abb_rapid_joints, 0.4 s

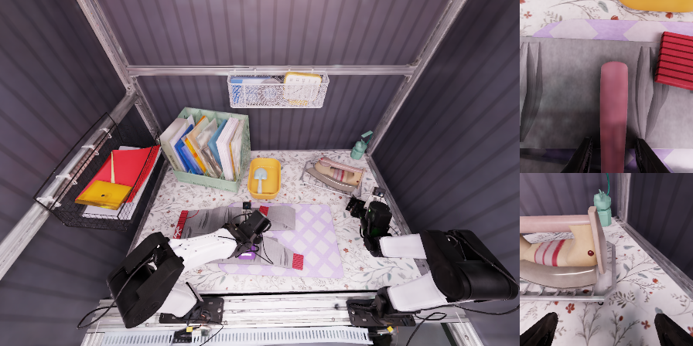R joints 1 91 20 50 18 10, 378 -350 93, 88 -30 -36, -34 -94 -5, 87. L joints -44 86 39 -18 -24 -38, 266 135 45, 54 1 -84, 0 -100 -1, 38. Camera -44 80 798, 63 1 -78, 1 -100 0
T_ROB_R: MoveAbsJ [1.0,91.1,19.6,50.0,18.2,10.1], vmax, fine, tool0;
T_ROB_R: g_MoveTo 86.6;
T_ROB_L: MoveAbsJ [-44.3,86.0,38.8,-17.5,-23.9,-38.3], vmax, fine, tool0;
T_ROB_L: g_MoveTo 38.3;

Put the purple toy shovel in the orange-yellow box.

T_ROB_L: MoveAbsJ [-44.2,86.0,38.8,-17.4,-23.7,-38.2], vmax, fine, tool0;
T_ROB_L: g_MoveTo 23.0;
